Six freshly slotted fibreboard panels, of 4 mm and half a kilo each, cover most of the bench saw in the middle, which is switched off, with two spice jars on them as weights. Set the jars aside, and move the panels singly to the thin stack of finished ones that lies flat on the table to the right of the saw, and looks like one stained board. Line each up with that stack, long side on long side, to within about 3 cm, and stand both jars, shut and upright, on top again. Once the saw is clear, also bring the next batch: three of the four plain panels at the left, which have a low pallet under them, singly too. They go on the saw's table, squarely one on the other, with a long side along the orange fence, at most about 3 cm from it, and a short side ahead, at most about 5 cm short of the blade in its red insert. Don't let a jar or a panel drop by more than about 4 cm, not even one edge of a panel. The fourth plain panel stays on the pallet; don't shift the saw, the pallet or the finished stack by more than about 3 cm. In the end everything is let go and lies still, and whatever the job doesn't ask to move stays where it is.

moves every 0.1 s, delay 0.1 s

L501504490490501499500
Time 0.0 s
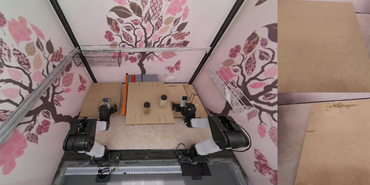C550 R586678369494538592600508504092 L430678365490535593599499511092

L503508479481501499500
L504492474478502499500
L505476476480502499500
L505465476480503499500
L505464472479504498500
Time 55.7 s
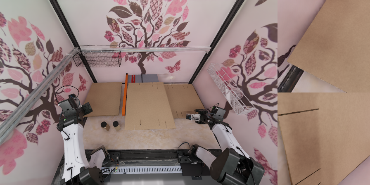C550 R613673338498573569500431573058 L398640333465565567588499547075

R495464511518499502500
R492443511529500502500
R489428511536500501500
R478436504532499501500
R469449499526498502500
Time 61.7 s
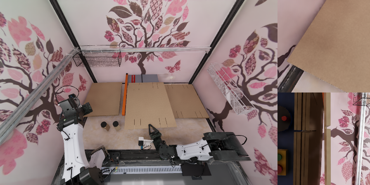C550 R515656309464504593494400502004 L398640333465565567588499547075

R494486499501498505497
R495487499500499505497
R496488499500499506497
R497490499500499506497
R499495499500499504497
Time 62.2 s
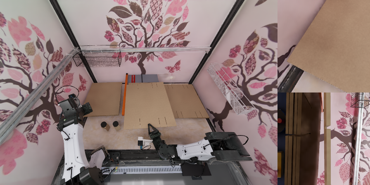C550 R514653308462503593494400501004 L398640333465565567588499547075

hold
hold
R502501500
R502501500
R502502500
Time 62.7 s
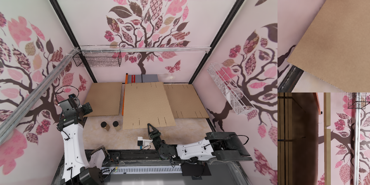C550 R513652308461502592497400501004 L398640333465565567588499547075

R502502501
R502502501
R502502500
R502502500
R501502500
R501502500
R501502500
R500502500
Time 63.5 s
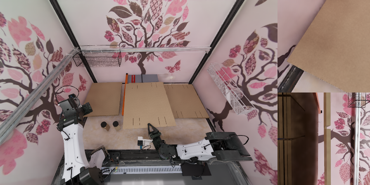C550 R514652308462502592498400501004 L398640333465565567588499547075

R500502500
R499498508500497498497
R498493516501495496497
R506483532501494498497
R514474543502493499497
R533475543502491501497
R547479537502489502497
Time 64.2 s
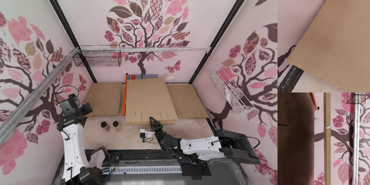C550 R519647320462501592498400501004 L398640333465565567588499547075

R556481527504487503497
R556479521506485504497
R550473516510484504497
R543466512513483504497
R536464506515482502497
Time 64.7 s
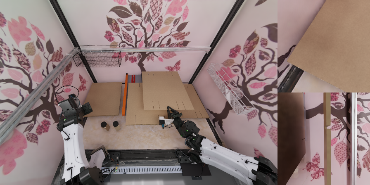C550 R552642337466498594501400498004 L398640333465565567588499547075

R533461502517481500497
R534465497517481497497
R536466495517482495497
R544473494514484494497
R551478494513487493497
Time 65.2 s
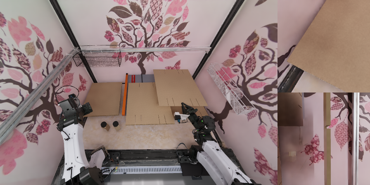C550 R580643344467498594501400499004 L398640333465565567588499547075

R556482494511490493497
R559483497511493491497
R544487499511494488497
R530491502511494484497
R510500502511493481497
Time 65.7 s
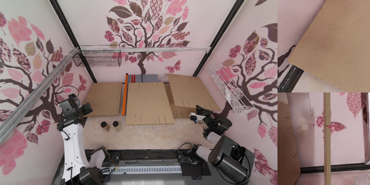C550 R610653344474503597510401506004 L398640333465565567588499547075

R499510502509491481497
R495518502507491483497
R495524500505493486497
R495527498503494489497
R494529497501494491497
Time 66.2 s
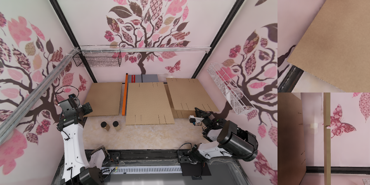C550 R612667345470509595502400510004 L398640333465565567588499547075

R494526497498494496497
R493524497495495501497
R493520496494496504497
R493522496492497507497
R494521496490499509519
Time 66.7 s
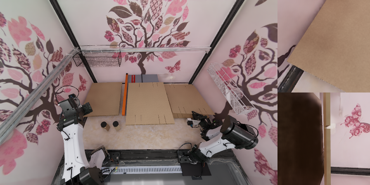C550 R612677345470516594502402518004 L398640333465565567588499547075

R496524495486501513519
R498532492476509512521
R500537490469515510508
R500536487464519505513
R500542484459521505510
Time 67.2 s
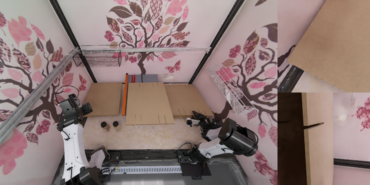C550 R614680344480528594501404529031 L398640333465565567588499547075

R498544481456519504513
R497544479454517504509
R495544477452512504511
R493542475451508505507
R491539477452504506509
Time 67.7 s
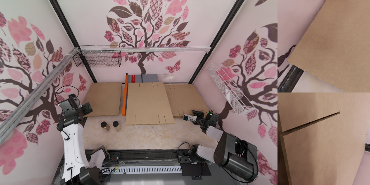C550 R614684345500562579501421562051 L398640333465565567588499547075

R490536479453502507506
R487532472464500508500
R485525464474499509500
R482522454480500510500
R481518453483500511500
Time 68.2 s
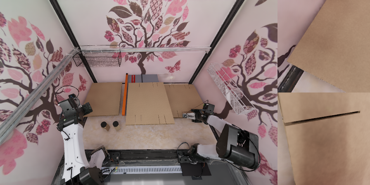C550 R615690343502584553501447584058 L398640333465565567588499547075

R483506462490500511500
R484497471496500511500
R484484480503499511500
R484477485507498510500
R487478486507498509500
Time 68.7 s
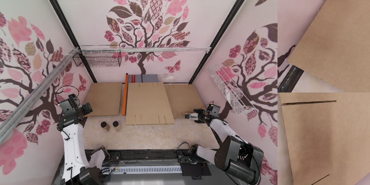C550 R616679341505578563498437578058 L398640333465565567588499547075

R490481487506499507500
R489498486499499509500
R487511487495499511500
R486521488491498512500
R486522488490499512500
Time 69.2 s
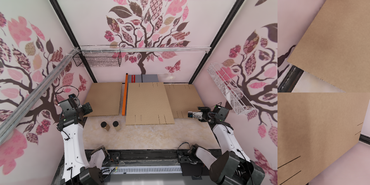C550 R617667341508566575494426567058 L398640333465565567588499547075

R486522487490499512500
R486523487490499512500
R488521488491500512500
R490518489492500510500
R492514490493501507500
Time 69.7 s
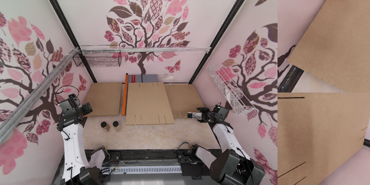C550 R616669340503569572497428569058 L398640333465565567588499547075

R494510492495500504500
R496506495497500502500
R498504497
R499502498
hold
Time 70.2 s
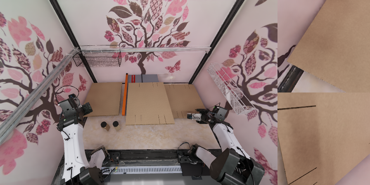C550 R614672338500572569501431572058 L398640333465565567588499547075

hold
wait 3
R500498501
R501498501
hold
hold
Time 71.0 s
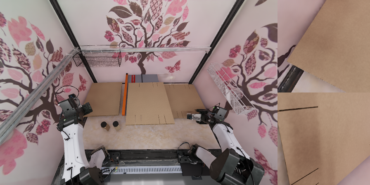C550 R614672338499573569501431573058 L398640333465565567588499547075

hold
R497480507511499501500
R494461513522498503500
R489443512531498503500
R486434510535498504500
R473447502529498504500
R463462496522497505500
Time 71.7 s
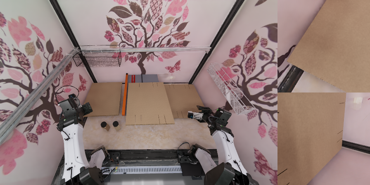C550 R610657340498550587500413550058 L398640333465565567588499547075

R445477491515494505500
R436485489511493504500
R436485489510493504500
R442484490510496504500
R450486492509500504500
